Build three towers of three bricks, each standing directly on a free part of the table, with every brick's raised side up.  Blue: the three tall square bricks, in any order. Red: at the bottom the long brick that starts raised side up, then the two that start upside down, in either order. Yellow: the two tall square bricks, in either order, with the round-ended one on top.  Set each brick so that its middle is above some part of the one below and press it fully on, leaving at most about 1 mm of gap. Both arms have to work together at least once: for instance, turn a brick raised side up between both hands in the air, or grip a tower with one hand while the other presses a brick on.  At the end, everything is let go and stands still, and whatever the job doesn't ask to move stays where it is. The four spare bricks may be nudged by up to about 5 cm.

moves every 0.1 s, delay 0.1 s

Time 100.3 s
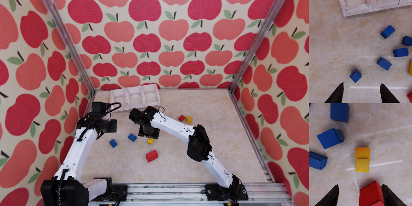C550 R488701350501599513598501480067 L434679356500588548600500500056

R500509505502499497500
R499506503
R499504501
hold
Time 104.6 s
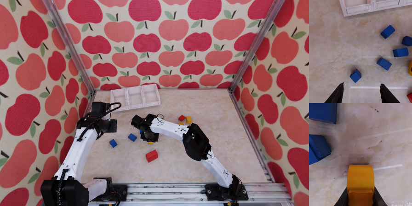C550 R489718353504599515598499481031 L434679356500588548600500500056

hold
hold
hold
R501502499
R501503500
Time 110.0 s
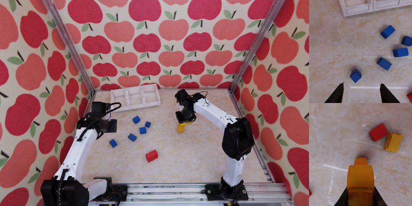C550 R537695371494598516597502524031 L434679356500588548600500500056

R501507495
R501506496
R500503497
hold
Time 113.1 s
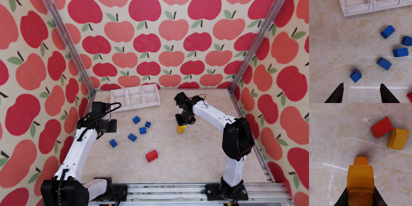C550 R537699369495599514597502525031 L434679356500588548600500500056

R503512496496501497490
R503512496496501498490
R503512496496501498490
R502508497497500498490
R502505498499500498490
R501502499500499498490
R500500500
R500500500501499499526
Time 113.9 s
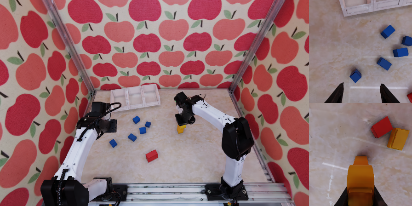C550 R537699369495599514597501525031 L434679356500588548600500500056

R500500500501499499526
R500500500501499499517
hold
hold
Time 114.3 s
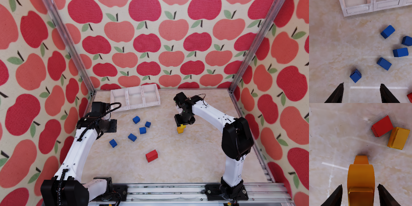C550 R537699369496599514597501526056 L434679356500588548600500500056

hold
hold
hold
hold
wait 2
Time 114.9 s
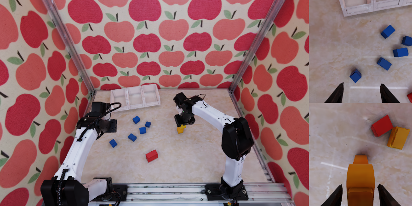C550 R537699369497599514597500526056 L434679356500588548600500500056

hold
R500493500 L504502505498503501500
R500487500 L508505509496506501500
R501469500501501500500 L518511524492515503500
R502451501502502501500 L528515535488523505500
R519444497507505502500 L540520547484532507506
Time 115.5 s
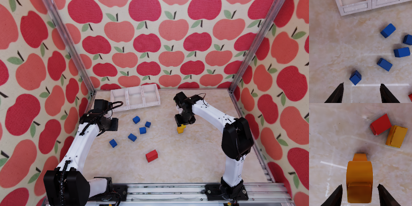C550 R538696368497599513596499526056 L436682360501590543600502494056

R538447488510509502500 L546525550481537508506
R559460478512512502500 L546527548480539508508
R571468479515514503500 L543529543479539508505
R573481481517513503500 L536528531480535508505
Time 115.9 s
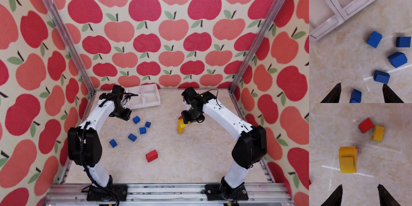C550 R548683364497598522598499519056 L449690381505597526591506460065

R568488487518511503500 L531528521481532507500
R561491492518510503500 L523528507482527506500
R556489496519508503500 L517528500483523506500
R545488499517506503504 L509525492486516504500
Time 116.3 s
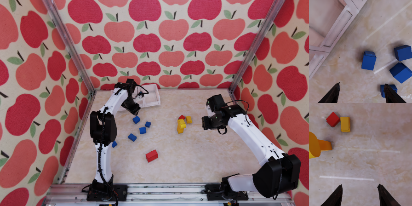C550 R573682355501594534600498503056 L459698394504599512575505434068

R536489500516503503500 L505522488489510503500
R521489504512500503500 L502514486492506502500
R513491505509498503500 L502509488494504501500
R503490507507497503500 L502509489494503501500
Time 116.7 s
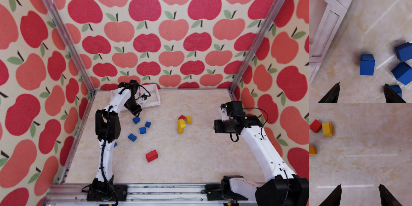C550 R586681352503590543600498496059 L460703395502600506569503428068

R499491506506497503500 L502509489494502501500
R498491506506498503500 L502509489494502501500
R498491506506499503500 L502509489494502501500
R499491505505500503500 L502508490494502501500
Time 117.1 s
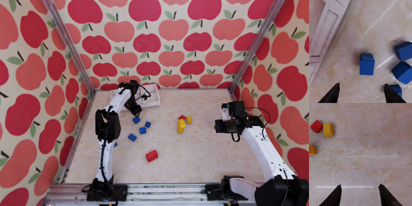C550 R587681353502590544600499498059 L460703394502600505568502427068

R499491505505500502500 L501508492495501501500
R499492505505500502500 L500506495497500500500
R499494504504500501500 L500502498
R499496503
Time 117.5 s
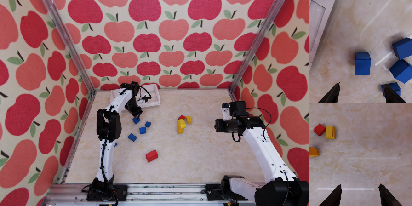C550 R586679354500588548600501499059 L461705391501600500567499426068

L501497501
L501497501
L501497502
L501497501
L500497501
L500497502
L500497502
L500497502
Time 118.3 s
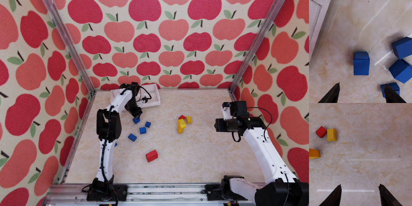C550 R586679354500588548600501499059 L461706391502600500567499426068

L500497502
L500497502
L500497501
L500497501
L500497501
L500497501
L500497500
L500497500
L503503503
L506508506500501500500
L506517507
L507526507500502500500
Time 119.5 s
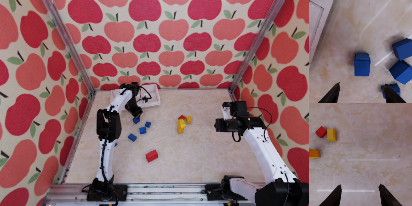C550 R586679354500588548600501498059 L461705392502600501567500426068

L506534505
L505539502498502501500
L504536501497502501500
L504533502
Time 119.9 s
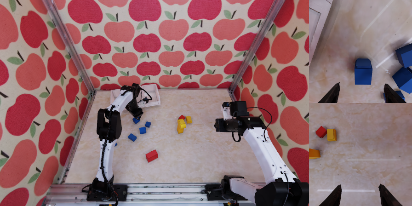C550 R586679354500588548600501498059 L462711393502600503567501426068

L503529502
L502528499497501501500
L502525498496501501500
L502523497496501501500
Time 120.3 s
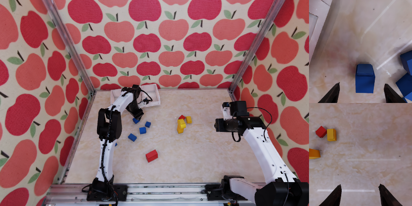C550 R586679354500588548600501498059 L462713394503600504567501426068

L502519498496501501500
L502519498496501501500
L502519497496501501500
L502517497496501501500
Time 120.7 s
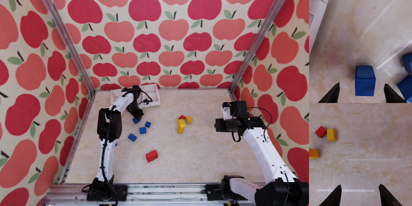C550 R586679354500588548600501498059 L462715394503600503567501426068

L501511498
L501504499
hold
hold
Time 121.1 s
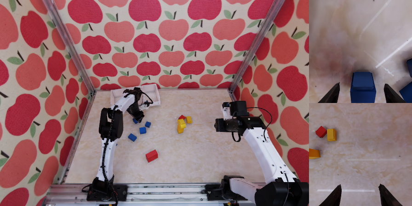C550 R586679354500588548600501498059 L463719393502600500566499425068

hold
hold
L500499500500500500460
L500498500500500500460
L500499500500500500470
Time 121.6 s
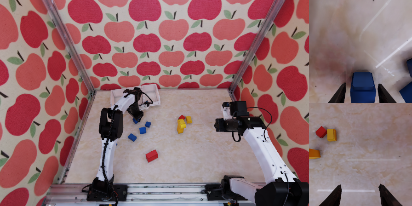C550 R586679354500588548600501498059 L463719393502600500566499425040

L500499500500500500488
L500499500500500500489
L500499500500500500489
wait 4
L500493500
L500487500
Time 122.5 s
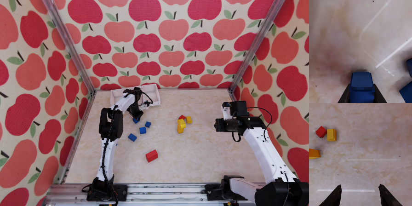C550 R586679354500588548600501498059 L463718393502600500566499425031

L495474498502500498490
L489467494504500496490
L483469490509500490490
L480467491516499484490
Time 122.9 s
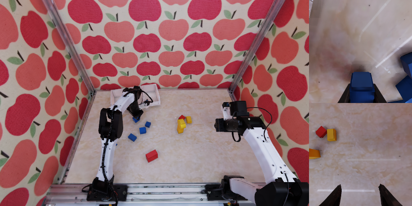C550 R586679354500588548600501498059 L462715391505600500565497424031

L476469497525498477490
L479473507531498473490
L481479511536498469490
L483481514539499467490
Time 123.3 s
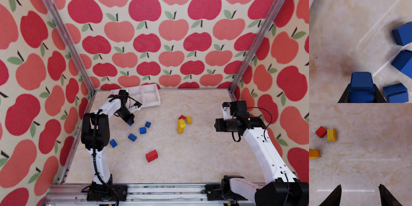C550 R586679354500588548600501498059 L453711383523597513568494427031

L484480515541500466490
L483476517544501465490
L485473517545501467490
L485470515544502469490
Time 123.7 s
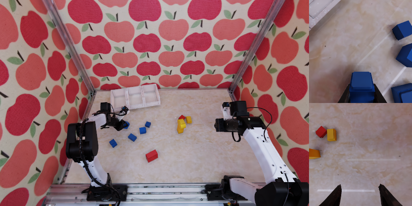C550 R586679354500588548600501498059 L445714380549578539572490431031

L488469514542503473490
L488469512539502476490
L491476509533503479490
L492482504529503481490
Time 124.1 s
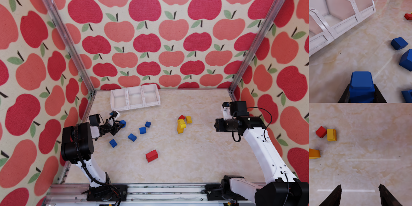C550 R586679354500588548600501498059 L439713381565543562572491431031

L493484503524502486490
L494486501521502490490
L496484502517502495490
L497485501513502498490
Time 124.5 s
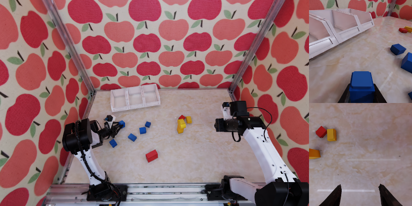C550 R586679354500588548600501498059 L437714382570526567571491430031

L498489499510501500490
L498494498507500500490
L498499497505500500490
L498501496504500500490
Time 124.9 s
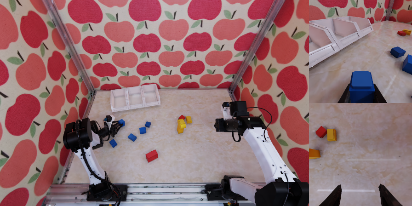C550 R586679354500588548600501498059 L437713383571521567570495428031

L498501496504500500490
L498500497504499500490
L497500497503499500490
L497500497503499500490
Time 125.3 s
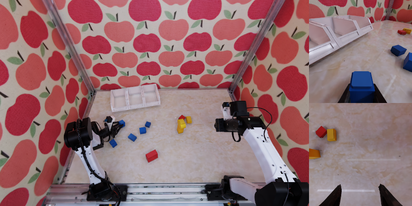C550 R586679354500588548600501498059 L438715383571520567569496428031

L498498497503499500490
L498498497503499500490
L497498497
L497498496
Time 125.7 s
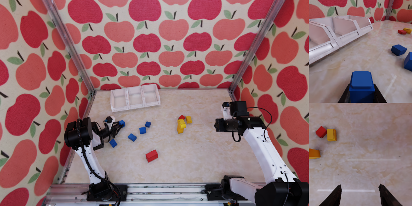C550 R586679354500588548600501498059 L438715383571520568569496428031

L497498496
L498498496
L498497497
L499497498
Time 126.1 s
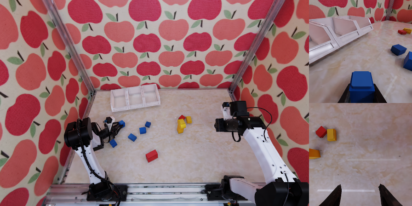C550 R586679354500588548600501498059 L437715382571519568570497429031

L499498500
hold
hold
hold
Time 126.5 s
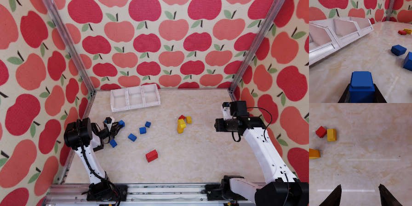C550 R586679354500588548600501498059 L437714382570518569570498429031

L500501500
L500503500
L500503500
L500502500
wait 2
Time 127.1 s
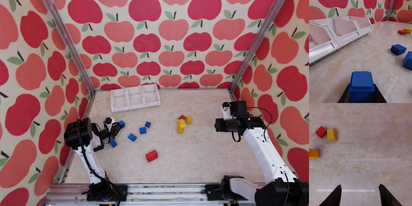C550 R586679354500588548600501498059 L437715382571518568570497429031

L500501500
L500502500
L500502500
L500502500
hold
L500502500
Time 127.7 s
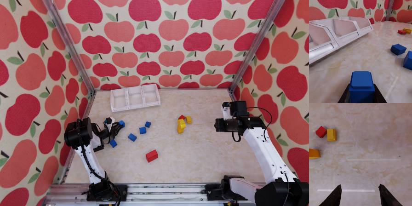C550 R586679354500588548600501498059 L437715382571518568570498429031

L499502500
hold
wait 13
L500501501499500500526
L500501500499500500526
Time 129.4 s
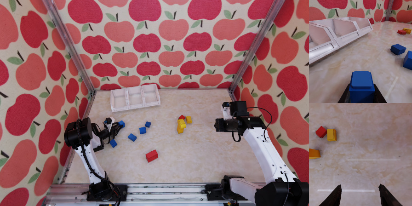C550 R586679354500588548600501498059 L437715382571518568570497428034

L500500501500500500518
L500495502503500501500
L500494502504500501500
L500494502503500501500
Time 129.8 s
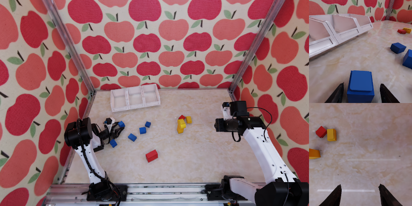C550 R586679354500588548600501498059 L437717381571519568570494429055

L500495502503500501500
L500496502
L500496501
L500497501
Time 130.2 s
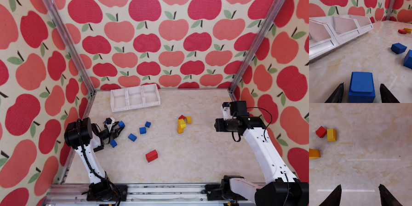C550 R586679354500588548600501498059 L437716382570519568570497429055

L500498500
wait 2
L501493500
L501486500
L505475499
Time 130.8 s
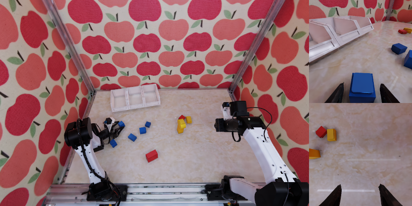C550 R586679354500588548600501498059 L437715382570518569570497429055

L509465498
L516471495496503507500
L521483492490506513500
L524496490486508518500
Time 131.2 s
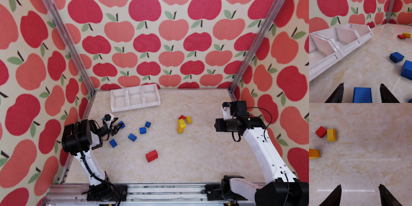C550 R586679354500588548600501498059 L438705382570519569570502428055

L522505489484508520500
L524513484480509524500
L526517479477510527500
L530515477476512532495
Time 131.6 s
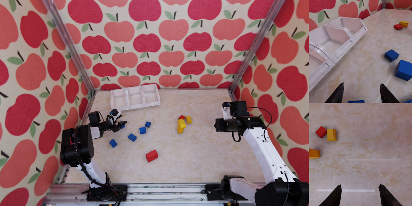C550 R586679354500588548600501498059 L447702383569543558561509421055

L531512474476514536495
L530513471475514539494
L527514469474514541500
L523515467473513542500
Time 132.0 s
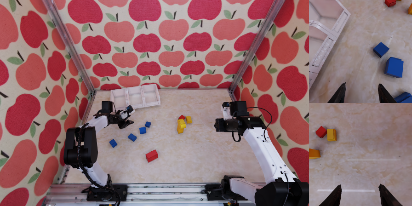C550 R586679354500588548600501498059 L460700381556573539543514411049

L519518467472512543500
L514522466472511542500
L509520465473510540500
L503515467477509535500
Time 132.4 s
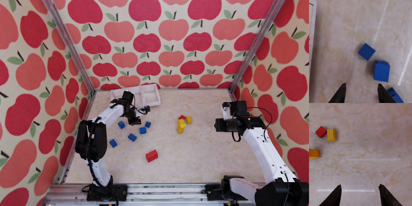C550 R586679354500588548600501498059 L472703378528594517525510404049

L499510470480507531500
L497506472484503522500
L497504475488501515500
L494503478490499509500
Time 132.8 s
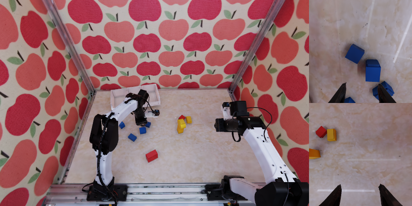C550 R586679354500588548600501498059 L476704376509599507517505402049

L493502483492499506500
L494502487494499504500
L495503488494500504500
L496503489494500503500
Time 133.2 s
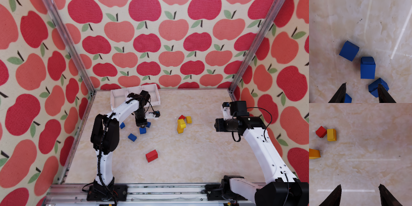C550 R586679354500588548600501498059 L475704374505600504517503402049

L496503488494500503500
L497503490495500503500
L498501493497500502500
L499501496
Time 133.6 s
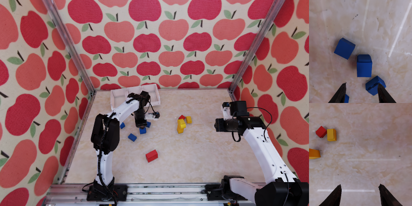C550 R586679354500588548600501498059 L474705371503600501517500402049

hold
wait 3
L503505501
L505510501
L506516501
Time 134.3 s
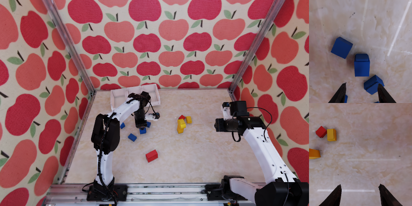C550 R586679354500588548600501498059 L475705371502600499517499401049

L505521501
L502520501
L501516502
L501510503
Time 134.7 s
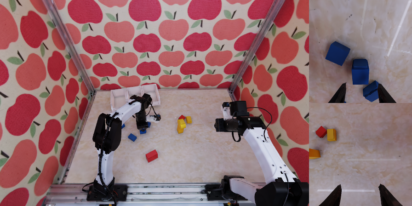C550 R586679354500588548600501498059 L476710370502600499517498401049

L500506502
L500506501
L499506500
L499505500
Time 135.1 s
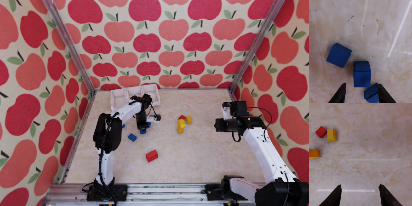C550 R586679354500588548600501498059 L476710371502600500517499401049

L499504500
L500502501
hold
hold
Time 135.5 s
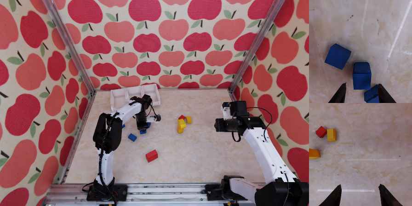C550 R586679354500588548600501498059 L476711371503600500517500401049

hold
L499504500
L499507500
L499513500
L500517501
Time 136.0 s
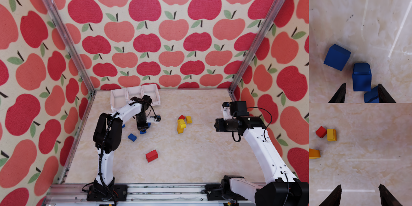C550 R586679354500588548600501498059 L476712371503600500517499401049

L501517502
L501514503
L501509503
L501505503
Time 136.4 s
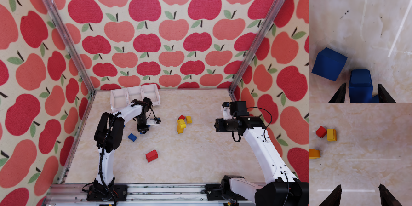C550 R586679354500588548600501498059 L476718370502600499517499401049

L501503502
L501502502
hold
hold
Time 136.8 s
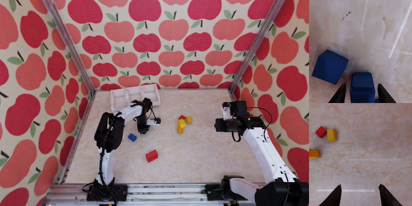C550 R586679354500588548600501498059 L476719371503600500517500401049

hold
hold
L499500500499499500470
L499500500499499500470
L500499500500500500485
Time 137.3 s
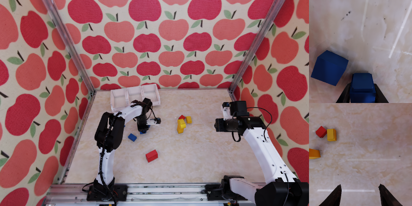C550 R586679354500588548600501498059 L476719371503600500517499401032

L501499500500500500489
L500499500500500500489
L500499500500500500489
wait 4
L500493500
L500486500
L499470501501498498490
L498456502504496496490
